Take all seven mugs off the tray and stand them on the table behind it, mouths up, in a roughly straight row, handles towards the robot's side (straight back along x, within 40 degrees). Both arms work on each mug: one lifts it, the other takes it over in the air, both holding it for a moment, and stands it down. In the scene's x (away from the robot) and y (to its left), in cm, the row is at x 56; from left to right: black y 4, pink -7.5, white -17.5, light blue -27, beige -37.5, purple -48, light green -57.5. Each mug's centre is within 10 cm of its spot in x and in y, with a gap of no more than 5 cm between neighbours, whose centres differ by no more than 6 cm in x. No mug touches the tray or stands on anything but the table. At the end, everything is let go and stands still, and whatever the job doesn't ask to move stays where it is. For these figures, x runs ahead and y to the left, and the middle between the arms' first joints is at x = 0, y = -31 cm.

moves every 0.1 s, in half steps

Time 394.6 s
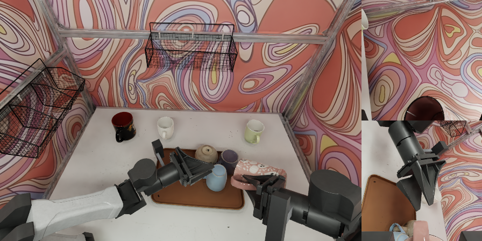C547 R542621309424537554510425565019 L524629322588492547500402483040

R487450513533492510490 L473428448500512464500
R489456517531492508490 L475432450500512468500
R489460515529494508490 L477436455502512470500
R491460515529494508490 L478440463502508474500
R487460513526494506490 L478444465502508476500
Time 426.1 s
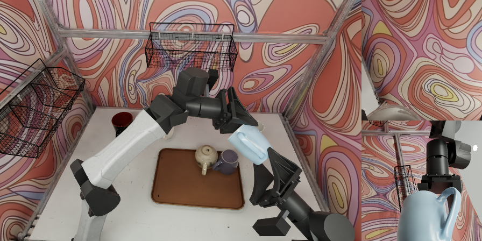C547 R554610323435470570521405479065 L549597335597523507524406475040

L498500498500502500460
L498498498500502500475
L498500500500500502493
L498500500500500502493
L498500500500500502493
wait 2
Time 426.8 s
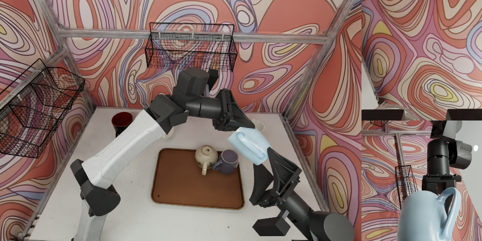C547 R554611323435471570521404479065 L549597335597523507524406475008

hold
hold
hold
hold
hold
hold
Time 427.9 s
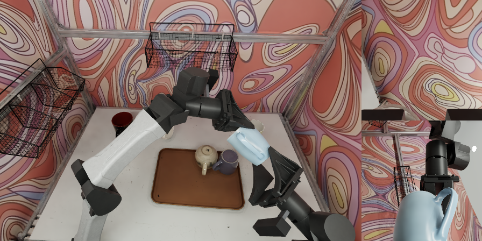C547 R554610323435470570521405478075 L549598335597524506525406475007

R500504502
R500504502
R508506493
R517510485
R523514476
R518522473
R510524473498492500500 L499512518510496501494
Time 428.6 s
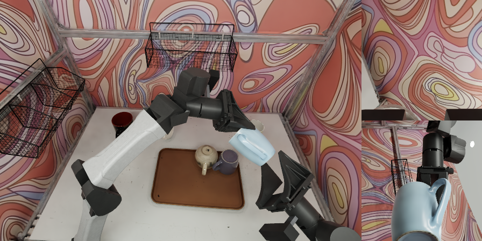C547 R560609319440468573520405474075 L549598334597524506525407475007

R502528476496488500500 L498528538518492505494
R495534482490484501500 L496544560527488508494
R493540492484484503500 L491556575531486512494
R490540497482484503500 L489550575531486510494
R492538503480484507500 L487550577533486512494
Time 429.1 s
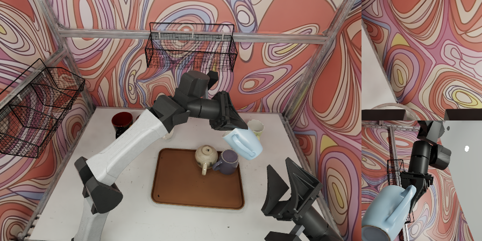C547 R562609315438466571517406470075 L548608344594531515534414463006

R501540510477488512500 L485546577535486512494
R505542516475490514500 L486536569535488510494
R512544525471490520466 L481538571535488512494
R518546531470492526466 L479540578537488514494
R522546535468492528480 L479534574535490512494
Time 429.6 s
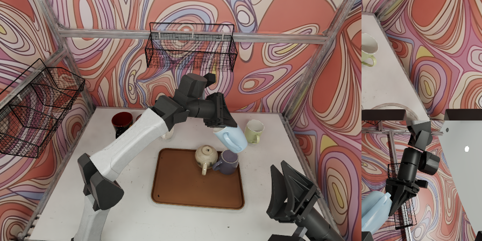C547 R562609314437466570522406474038 L544618355589538527546427450006

R527548538466494532500 L475538578537490514494
R531546542464496538500 L473540578537490516494
R531546542464496538500 L477534572535492514494
R535544546463498542500 L473532576537492516494
R541546551461498547500 L469532578539492518494
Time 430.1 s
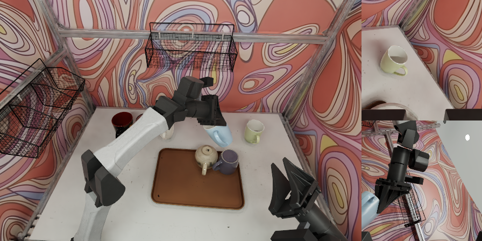C547 R564611318440465572534407484040 L539629367582545536557443441006

R539544548463498544500 L471526572537492516494
R537544548463498546500 L465528576537492518494
R535540544465500546500 L463530581539494519494
R533538540469500542500 L467524574537494518494
R535542542465500544500 L461526577537494520494
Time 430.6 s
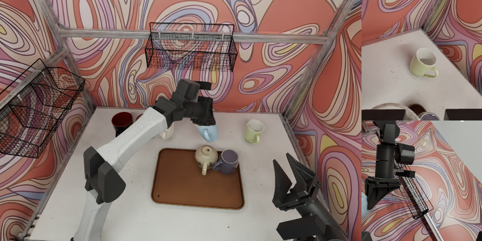C547 R568613322445464575550414495040 L532638377573551545566463435006

R535544546463500548500 L457526579537494522494
R533540542465500544500 L461518573535496520494
R533542542465500546500 L455520575537496522494
R531542540465500546500 L453522573536496524494
R529542538465500544500 L456518567533498522494
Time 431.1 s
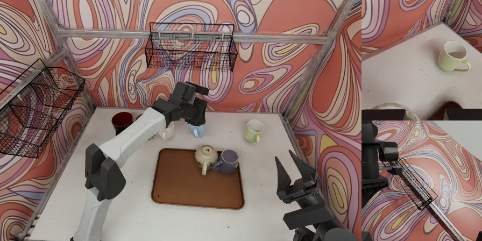C547 R572616327452463579565424504040 L523647387564557553571484432006

R526540536467500540500 L460512563531498520494
R524538533468500536500 L464506556529498518494
R522540531470500534500 L469502552527498514494
R518540529472500532500 L475498546525498510494
R518540527474502530500 L477496544523498509494
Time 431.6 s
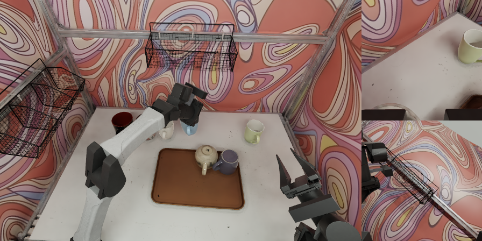C547 R575617329456463582573433509040 L517652392557559557571499430006

R516538525476502526500 L482494539520498507494
R516538525476502526500 L484490537520498505494
R516538525475500524500 L484490535520498505494
R516538525475500524500 L484492535518498505494
R516538525475500524500 L482490535518496505494
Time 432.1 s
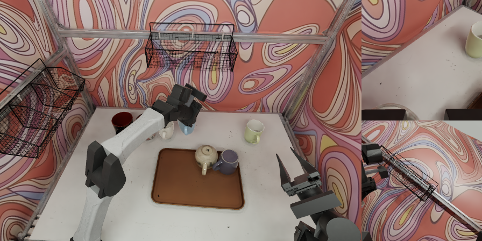C547 R575618331458463583577437511040 L514654394554560559570506429006

R513536521477500522500 L486486533518496501494
R511534519479500519500 L490484531516496499494
R511534517479500519500 L492484527514496497494
R511532517479502517500 L494478526514496497494
R511534517479502517500 L496478524514496497494
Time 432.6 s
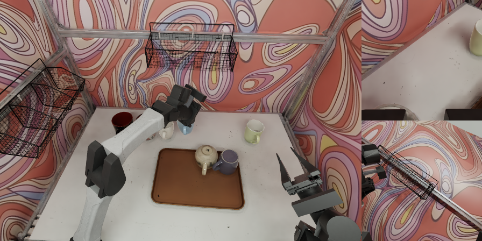C547 R576619331459464584579440512040 L513655395553561560570508430006

R509532515483500515500 L496478524514496497494
R509528513485500511500 L495480522514498495494
R507524510489500509500 L499482518510498495494
R502516504492500505500 L499484510508500497494
R500506500 L502480504506500498494
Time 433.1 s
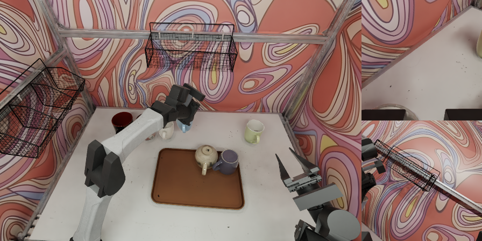C547 R577623333462468586582446516040 L512655399552558563572511431006

L504482500
L504486496
R498496498 L504488496
R498496496 L502488496
R498496498 L502490494
R498496498 L502490494
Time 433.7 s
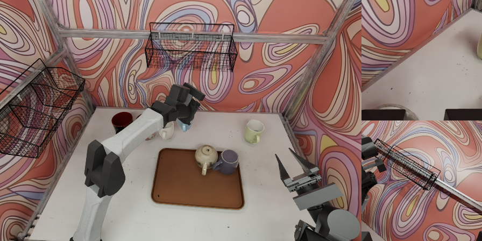C547 R577623333462468587583446517040 L512654399552557564572511431006

L502490496
L500490496
L500490498
L500490498
L500490498
L498490498
L498492498
L500492498
L500492498
L500492498
L498492498
L505520508496500502494
L509550515490500507494
L511562519489500509494
L516600525485500513494
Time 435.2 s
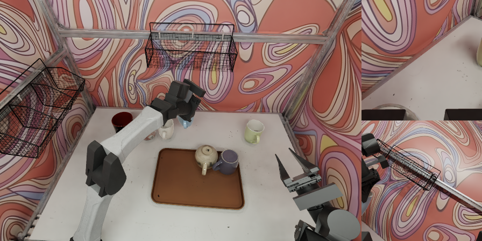C547 R577623333462468587583446517040 L513649401553553565572512432006

L514642523477500520494
L507646514475500522494
L503646510473500522494
L499628508477500520494
L501598510485500515494
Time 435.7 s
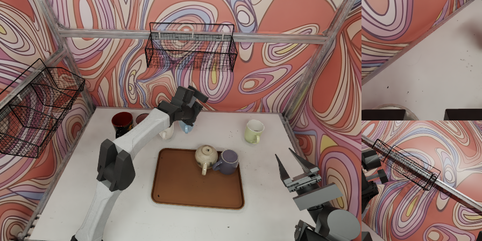C547 R577623333462468587582446517040 L515663403550562561571511431006

L503592508487500513494
L500592504487500511494
L500596506489500511494
L500600506487500511494
L502606504487500511494
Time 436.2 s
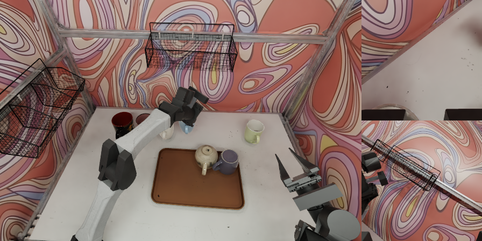C547 R577623333461468586582446516040 L515664404550562561571511430006

L500608506487500511494
L502612504487500511494
L500616504489500511494
L502616504489500511494
L500608504489498511494
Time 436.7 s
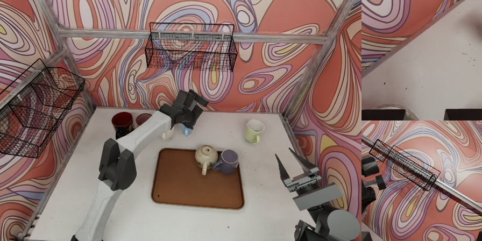C547 R577623333461468586582446516040 L515669404549564560571511430006

L500590506491498509494
L501582508491500509494
L500584506491500509494
L500584504491500509494
L502586504491500509494
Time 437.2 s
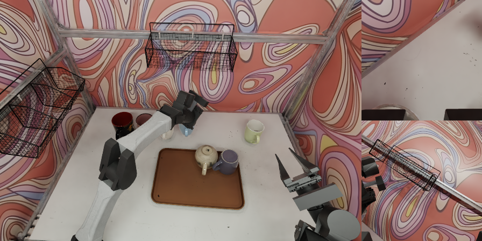C547 R577623333461468586582446516040 L515670404549563560571511431006

L500582502491500509494
L498570500491500509494
L496544496492500507494
L498510498
L498500496
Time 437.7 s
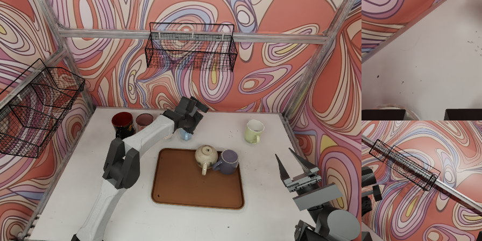C547 R577623333461468586582446516040 L515679405547567558571511430006

L498502496
L496502496
L496500496
L498500496
L498500496
L498500496
L496500498
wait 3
L500500496498500500525
L498500496498500500525
L498500496498500500522
L500500496
L502500496
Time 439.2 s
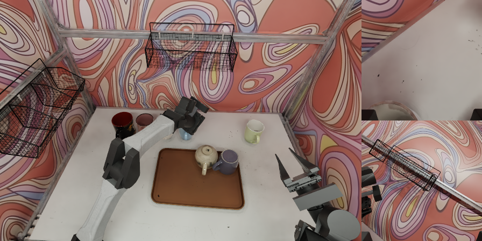C547 R577623333461468586582446516040 L515679405546568558571512430031

hold
hold
hold
L502480496
L500464494
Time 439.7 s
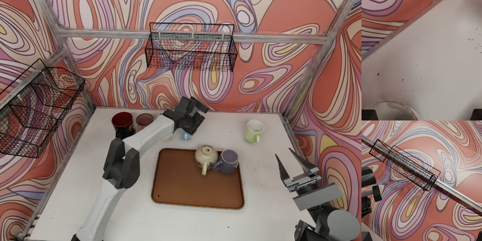C547 R577623333461468586582446516040 L515679404546568557570512430031

L495442490
L493424486
L489418479
L484412473
L484418465498498500500
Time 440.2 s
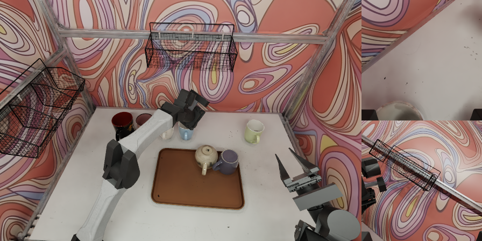C547 R577623333461468586582446516040 L514669403546568558570512430031

L485414457498496498500
L502436440494488498511
L519458425492478497511
L528472432494480496506
L531496426492478495500
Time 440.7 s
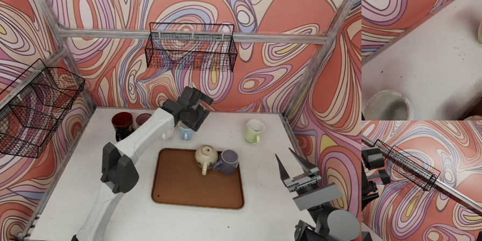C547 R577623333461468586582446516040 L517661393542570558574510434041

L525516426492472497500
L521528426492466497500
L519512453499468492500
L525500452505468488500
L525494450507466486500
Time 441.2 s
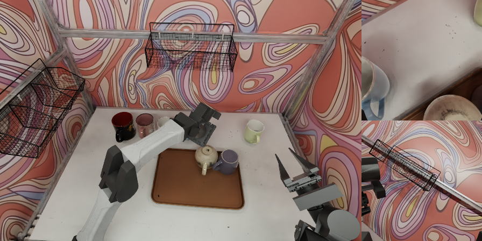C547 R577623333461468586582446516040 L520671378530577556582509444040

L524494442509464483500
L525488454511470483500
L523494450511470483500
L517498449513468483500
L510504439513464483500
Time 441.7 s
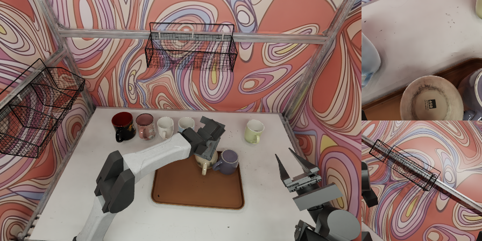C547 R577623333461468586582446516040 L523675365522576562590509457040

L511498449513470483500
L511496453515472479500
L508492461517472479500
L502492464515472479500
L504490470515476479500
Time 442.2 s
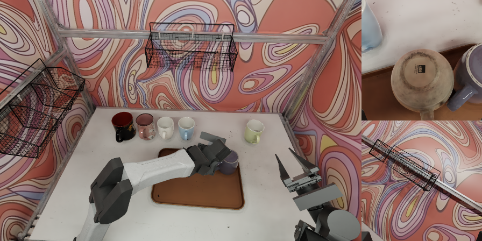C547 R577623333461468586582446516040 L524679353515572567595509469040

L506488474513480479500
L505486482513484481500
L503484486511486483500
L501486488511486483500
L501486486511488485500
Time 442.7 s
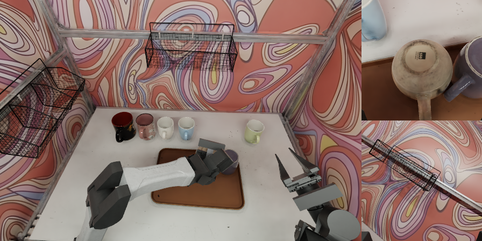C547 R577623333461468586582446516040 L523681349513569571597507476040

L501488486509490485500
L503488486509490485500
L503488488509490485500
L503486492507492486500
L504484496507494488500
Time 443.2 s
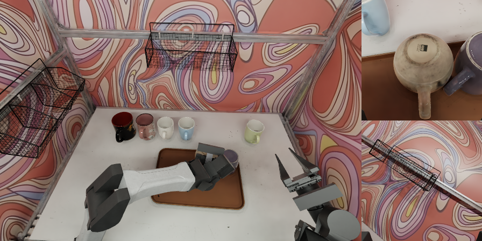C547 R577623333461468586582446516040 L523682346511568573598507479040

L504482500507496488500
L504482500507496488500
L504484498505496488500
L502484498505498488500
L504486500503498490500
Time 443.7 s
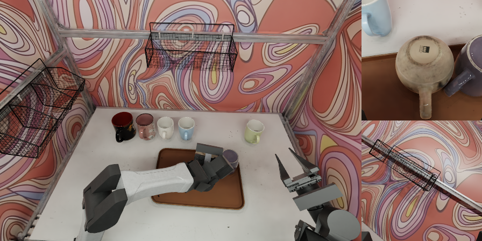C547 R577623333461468586582446516040 L523680346512566574598504480040

L506490500504498494500
L506496502
hold
hold
hold
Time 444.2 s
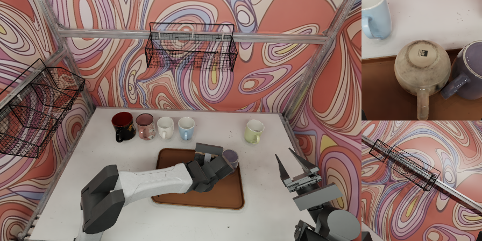C547 R577623333461468586582446516040 L524679346514565575598501481040

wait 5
L501510510
L501518518
L504526524
L508532526
L506540530
L504546528496502504500
L506546526496504504500
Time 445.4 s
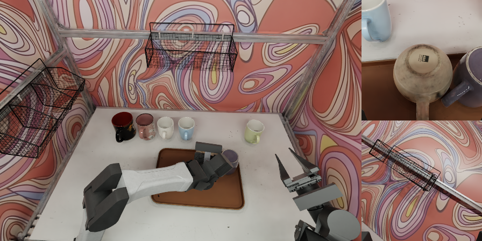C547 R577623333461468586582446516040 L524681350513563576599500483040

L508544524496504504500
L508548524496506504500
L508552524494506504500
L507546518494506504500
L507544516494506504500
